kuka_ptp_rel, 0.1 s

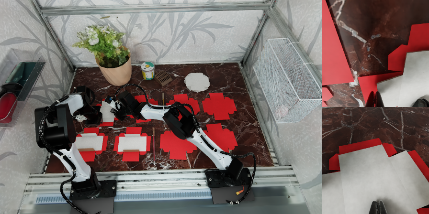R joints 49 154 117 4 -16 -10, 410 247 16, 32 79 -53, 93 -37 0, 2. L joints 6 108 67 -45 10 -79, 341 305 27, 7 -17 -98, 99 -10 9, 0. Camera -154 3 903, 54 -3 -84, -8 -100 -2

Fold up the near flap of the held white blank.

R: GRIP(2.4)
L: PTP_REL {A1 -0.05, A2 -0.06, A3 -0.15, A4 0.11, A5 -0.08, A6 -0.01}
